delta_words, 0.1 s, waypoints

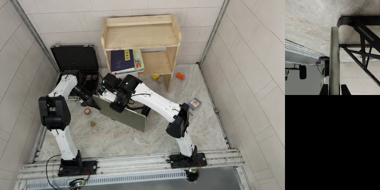R -129 709 408, -30 94 14, -41 1 -91, 15. L -253 803 465, 64 71 -28, 41 -1 91, 15. Camera 956, 0 83 56, 100 0 0

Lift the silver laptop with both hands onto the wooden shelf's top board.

R right 2 up 2 away 4 tipaway 2 close 15 L up 5 away 1 tipaway 2 close 15
